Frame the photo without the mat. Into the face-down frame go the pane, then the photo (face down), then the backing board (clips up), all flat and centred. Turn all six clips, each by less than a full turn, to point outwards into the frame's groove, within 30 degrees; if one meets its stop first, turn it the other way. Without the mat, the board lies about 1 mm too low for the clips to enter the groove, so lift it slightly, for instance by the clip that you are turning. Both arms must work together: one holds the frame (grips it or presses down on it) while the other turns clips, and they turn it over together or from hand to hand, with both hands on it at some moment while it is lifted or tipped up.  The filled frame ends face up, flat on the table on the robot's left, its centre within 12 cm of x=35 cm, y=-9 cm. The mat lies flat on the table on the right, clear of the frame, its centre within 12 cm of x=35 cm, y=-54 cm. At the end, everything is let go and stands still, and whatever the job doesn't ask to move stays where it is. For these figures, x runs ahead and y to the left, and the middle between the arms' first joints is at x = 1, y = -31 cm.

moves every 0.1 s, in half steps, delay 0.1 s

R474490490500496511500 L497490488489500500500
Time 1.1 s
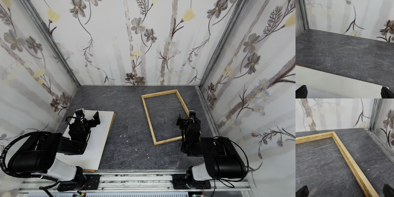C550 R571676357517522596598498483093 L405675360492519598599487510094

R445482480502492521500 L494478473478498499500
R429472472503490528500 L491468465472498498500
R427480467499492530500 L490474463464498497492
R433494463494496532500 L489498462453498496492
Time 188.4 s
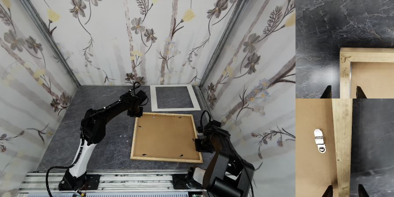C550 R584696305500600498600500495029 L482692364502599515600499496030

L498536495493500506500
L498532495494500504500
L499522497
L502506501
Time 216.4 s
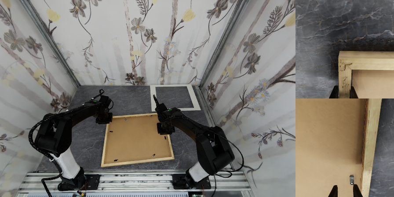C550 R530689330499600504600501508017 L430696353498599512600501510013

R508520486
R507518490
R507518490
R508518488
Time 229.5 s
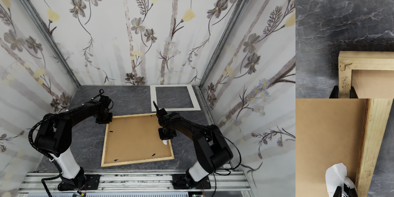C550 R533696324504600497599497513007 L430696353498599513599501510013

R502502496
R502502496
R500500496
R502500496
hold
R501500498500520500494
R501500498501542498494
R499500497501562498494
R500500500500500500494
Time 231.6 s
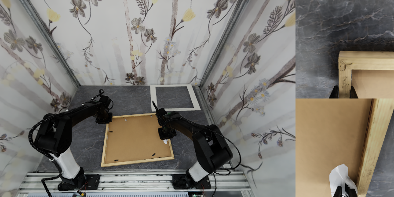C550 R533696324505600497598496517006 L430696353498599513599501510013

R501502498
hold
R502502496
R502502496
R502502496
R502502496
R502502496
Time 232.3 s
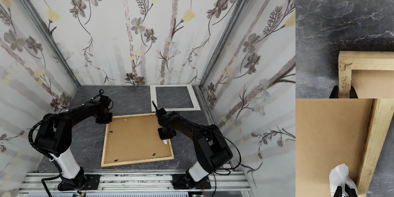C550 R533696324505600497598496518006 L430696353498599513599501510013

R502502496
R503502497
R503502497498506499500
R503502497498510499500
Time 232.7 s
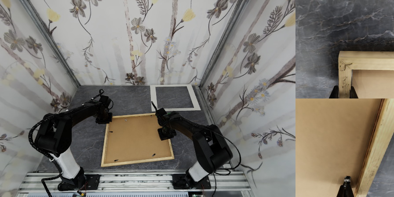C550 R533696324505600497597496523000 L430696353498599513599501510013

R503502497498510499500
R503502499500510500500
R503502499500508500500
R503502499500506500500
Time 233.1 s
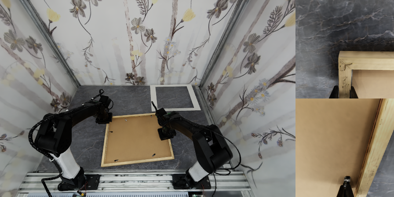C550 R533696324505600497597496522000 L430696353498599513599501510013

hold
hold
hold
R500500500500520500500
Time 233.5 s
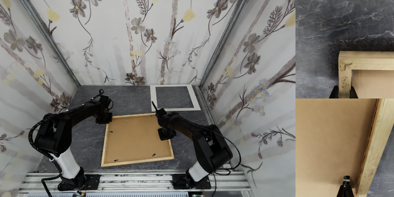C550 R533696324505600497598496520000 L430696353498599513599501510013

R500500500500538500500
R500500500501554498500
R500500500501562498500
R501500503503566499500
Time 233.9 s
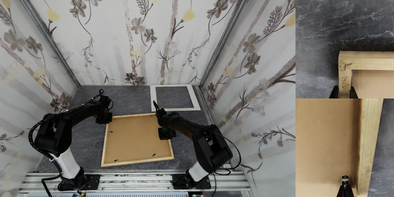C550 R533696323505600496600495503000 L430696353498599513599501510013

R499500502503568499500
R501500503503570497500
R501500503503572497500
R501500503503572497500
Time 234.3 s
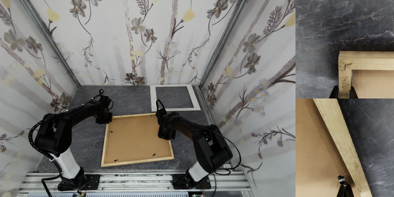C550 R533696323504600495595495471000 L430696353498599513599501510013

R501500503503570497500
R501500503503570497500
R501500503503570497500
R501500503503570497500
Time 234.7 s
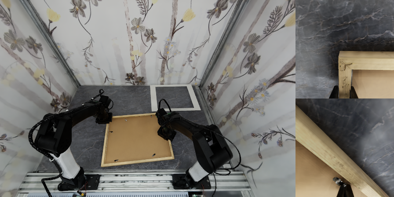C550 R532696324503600496580495441000 L430696353498599513599501510013

R501500503503570497500
R501500503503570497500
R501500503503570497500
R502500501502570496500
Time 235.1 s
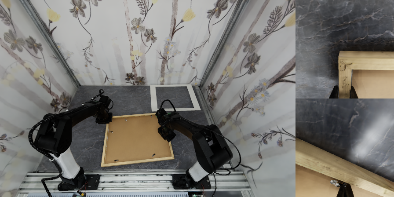C550 R532696324503600496556495417000 L430696353498599513599501510013

R502500501502570496500
R502500501502572496500
R502500501502572496500
R502500501502552496500
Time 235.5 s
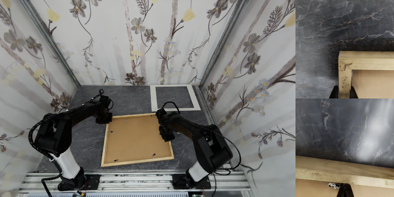C550 R532696324503600496525495403000 L430696353498599513599501510013

R504500502501532498500
R504500502501516498500
R504500502501508498500
hold
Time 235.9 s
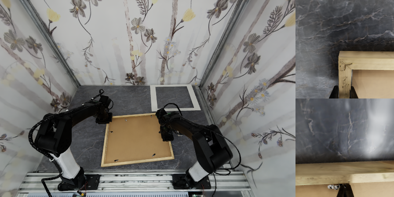C550 R532696324502600496508496400000 L430696353498599513599501510013

hold
hold
hold
hold
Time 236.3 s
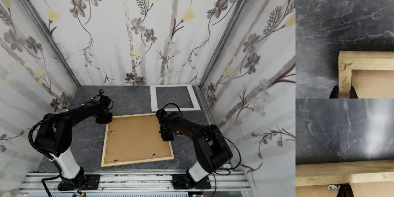C550 R532696324502600496507496400000 L430696353498599513599501510013

R502500501501498498516
R502498501501498498516
R502500501501498498513
hold
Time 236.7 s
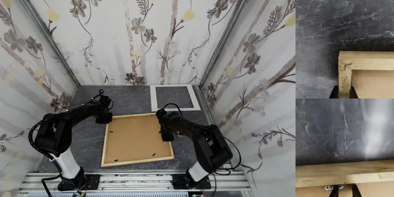C550 R533696323503600495507494400015 L430696353498599513599501510013

R495486511508498501500
R492474514513498506500
R490460517518500508500
R486450520524500511500
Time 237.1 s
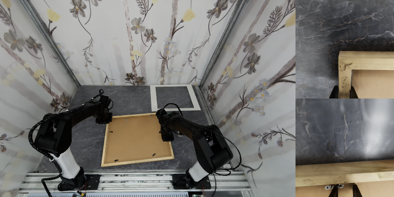C550 R533695324502600496507496400016 L430696353498599513599501510013

R492466512516500507500
R498488505508500506500
R501506498
R502514495
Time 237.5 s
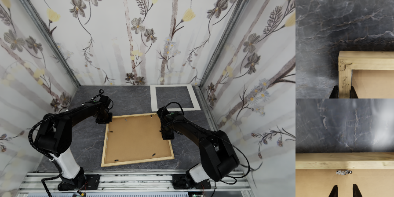C550 R532691326499600504507504400016 L430696353498599513599501510013

R502510496500502504500
hold
R496498500
R494496499
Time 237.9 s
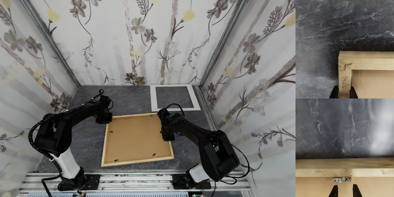C550 R533693325499600504506504400016 L430696353498599513599501510013

R494496499
R495496498
R495496498
R496496498
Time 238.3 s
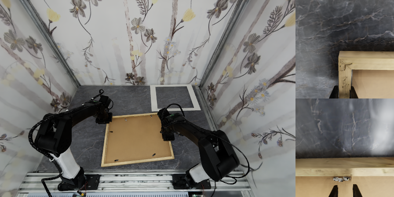C550 R533693325498600504506504400016 L430696353498599513599501510013

R498496499
hold
hold
hold
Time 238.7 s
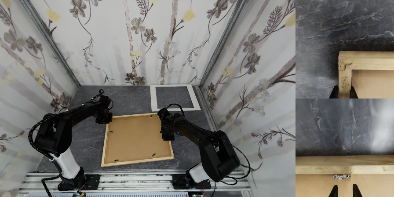C550 R532693325497600504506504400016 L430696353498599513599501510013

hold
R500500500502454496500
R500500500505406494500
R500500500506368492500
R500500500507346490500
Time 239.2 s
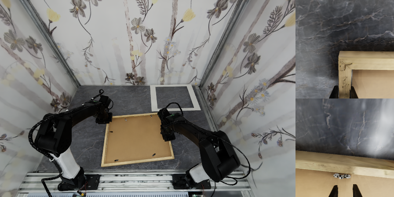C550 R532693325497600504527505404016 L430696353498599513599501510013

R500500500507336490500
R500500500505332489500
R500500500505328489500
R499500502507328490500
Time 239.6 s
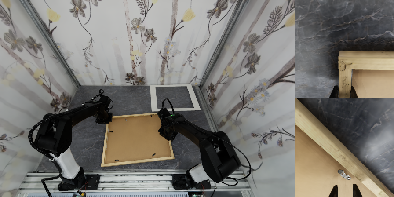C550 R532692325498600504585504448016 L430696353498599513599501510013

R498500505504374491500
R498500510502420495500
R498500510502458496500
R498500510501476498500
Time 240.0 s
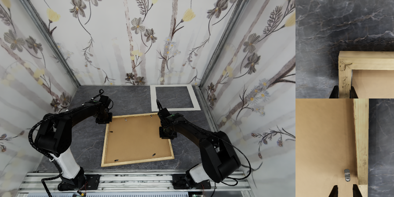C550 R532692325498600505600502503016 L430696353498599513599501510013

R496500509501486498500
R496500509501492498500
R496500509
R496500509
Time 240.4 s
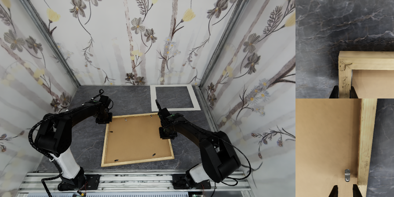C550 R532693325498600505600502509016 L430696353498599513599501510013

R496500509
R497500507
R500500504
hold
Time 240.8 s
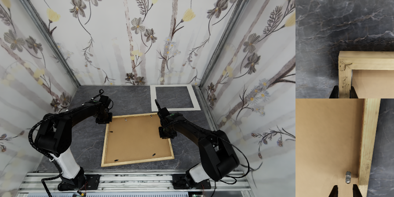C550 R532693326498600505599501510016 L430696353498599513599501510013

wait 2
R500506500498500499500
R501512498495500498500
R501512498495500498500
R502514496495500498500
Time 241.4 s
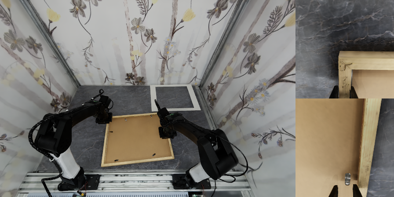C550 R532693326499600504599501511016 L430696353498599513599501510013

R502514495495500498500
R503516493493500497500
R503516493493500497500
R503514493493500497500
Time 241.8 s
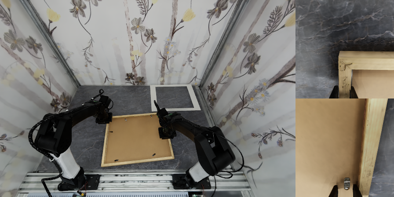C550 R532696325501600500599499511016 L430696353498599513599501510013

R503514493493500497500
R500500500500500500500
hold
hold
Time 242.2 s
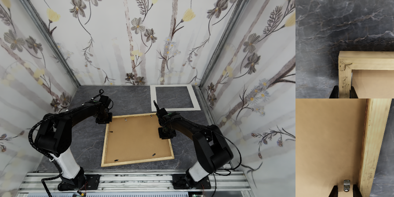C550 R532697325502600498599498511016 L430696353498599513599501510013

hold
R500496500
R500492500
R503494499
R507494499
R510494498
R512494497
R511498496
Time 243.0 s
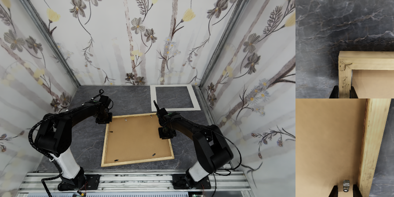C550 R533697325502600498599498511016 L430696353498599513599501510013

R509502495
R508506493
R508510493
R509512491
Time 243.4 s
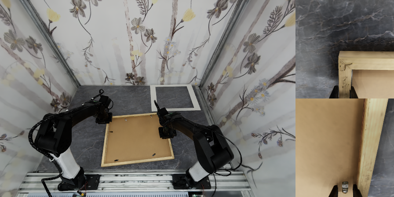C550 R533697326501600500599499511016 L430696353498599513599501510013

R509516491
R505514489
R502512490
R502512490
R504514491
R504512491
R504512491
R504512491
R504512491
R504512491
R504512491
R504504491496502498495
R502498490496502498495
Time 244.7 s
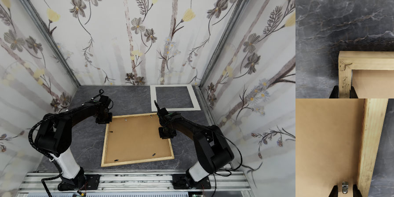C550 R533697326501600500599499511015 L430696353498599513599501510013

R500498491496502498493
R500498491
R500498491496502498491
R500498491496502498492
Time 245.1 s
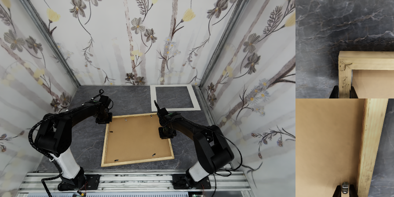C550 R533697326501600500599499511008 L430696353498599513599501510013

R500498489496502498493
R500498491496502498493
R500498491
R501496494
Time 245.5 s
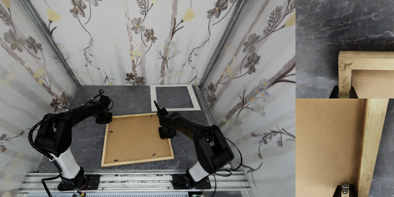C550 R533697326501600500599499511008 L430696353498599513599501510013

R502494495
R503494497
R503494497
R502494496
R503494497
R503496497
R503496497
R503496497501530498494
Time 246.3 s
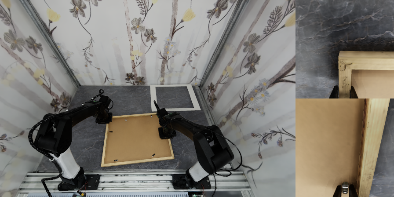C550 R533697325501600500599499511008 L430696353498599513599501510013

R501496498501560498494
R503496499501586498494
R502496501501600498494
R500498500503576499494
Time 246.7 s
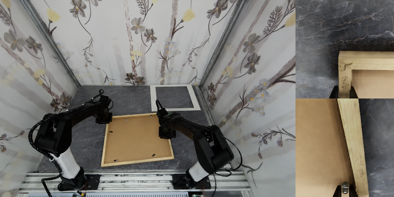C550 R533696325502600499599498485007 L430696353498599513600501510013

R499498502502548501494
R499498502502526501494
R498498504502514501494
R498498504502508501494
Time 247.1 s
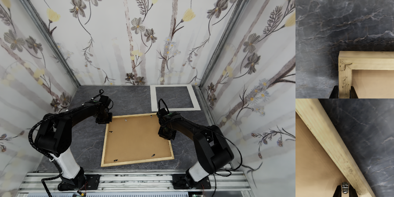C550 R533696325502600498592497462007 L430696353498599513600501510013

R498498504
R498498504
R498498504
R498498504
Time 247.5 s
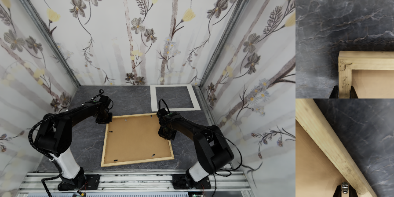C550 R533696325502600498591497459007 L430696353498599513600501510013

R498498504
R498498504
R498498504
hold
R498498504
R498498504
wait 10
R499500502502520501494
R499500502502540501494
R500500500502558501494
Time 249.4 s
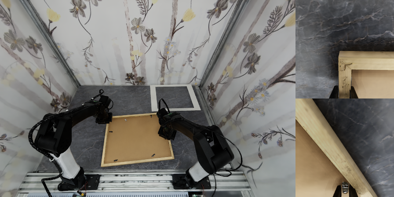C550 R533696325502600498590497457007 L430696353498599513600501510013

R498500499500570500494
R500500500500500500494
R500500500500500500494
R499500502500492500494
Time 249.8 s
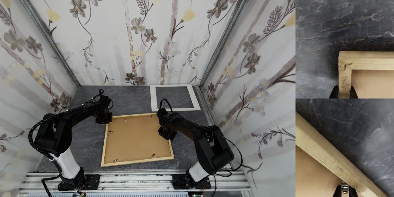C550 R533696325502600498582497443007 L430696353498599513600500510013

hold
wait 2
R499504502500490500494
R498508499500478500494
R498508499500478500494
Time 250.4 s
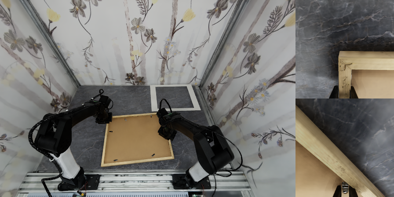C550 R533696325502600498584497446007 L430696353498599513600500510013

R499508497500486500494
R499508497500492500494
R499506497
R499504497
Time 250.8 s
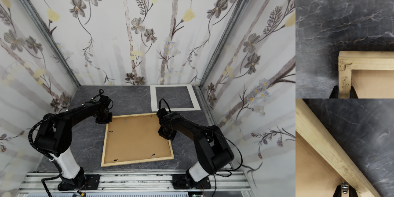C550 R533696325502600499588497452007 L430696354498599513600500510013

R499502497
R499504497
R499504497
R499504497
R499504497
R499502497
R499502497
R499504497
R501502498
R501502498
hold
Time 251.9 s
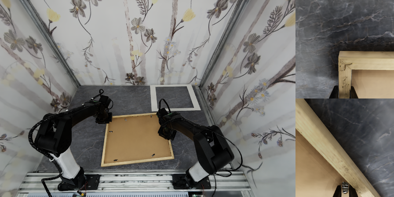C550 R533696325502600499588497453007 L430696354498599513600500510013

hold
hold
hold
hold
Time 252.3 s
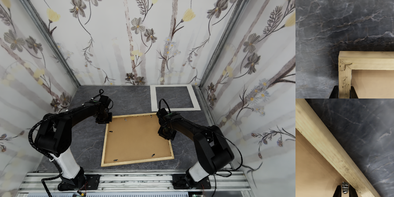C550 R533696325502600499588498453007 L430696354498599513600500510013

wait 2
R501502498498518499494
R501502498498538499494
R501502498500554500494
R501502498500566500494
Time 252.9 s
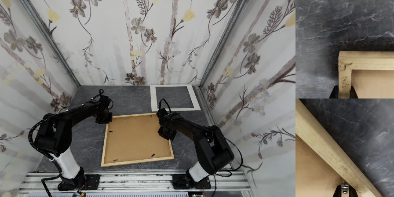C550 R533696325502600499586498450007 L430696353498599513600500510013

R501502498500570500494
R503502499500574500494
R503502499500576500494
R500500500500500500494
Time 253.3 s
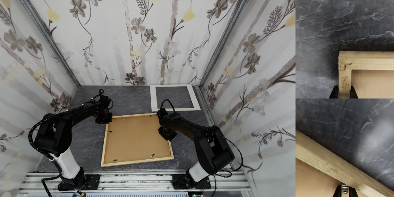C550 R533696325502600499568498427007 L429696353498599513600501510013

R500500500500500500494
hold
hold
hold
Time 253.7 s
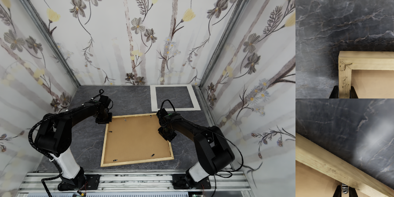C550 R533696325502600499567498425007 L429696353498599513600501510013

hold
R501494503500490500494
R503488503500478500494
R503488503500480500494
R504488502500486500494
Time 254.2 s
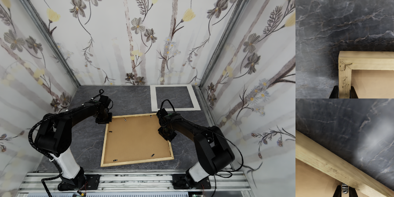C550 R533696325502600499570498429007 L429696353498599512600501510013

R502490501500492500494
R502492501
R502494501
R502496501
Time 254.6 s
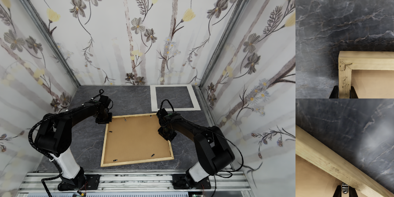C550 R533696325502600499573498432007 L429696353498599512600501510013

hold
hold
hold
hold
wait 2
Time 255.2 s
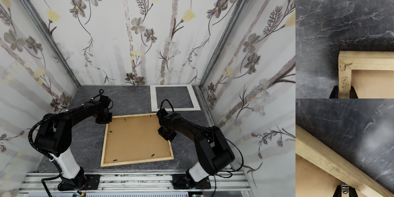C550 R533696325502600499573498432007 L429696353498599512600501510013

hold
hold
hold
hold
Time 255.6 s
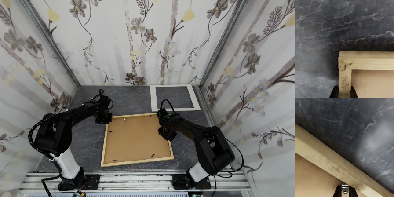C550 R533696325502600499574498433007 L430696353498599513599501510013

hold
R498498504500520500494
R498498504502542501494
R498498504502560501494
R498498504502572501494
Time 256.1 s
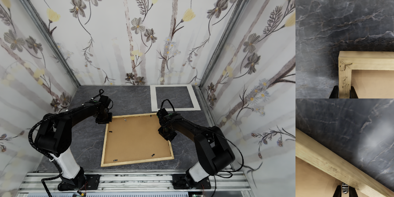C550 R533696325502600499569498427007 L430696353498599513599501510013

R500500500500500500494
R500500500500500500494
hold
hold
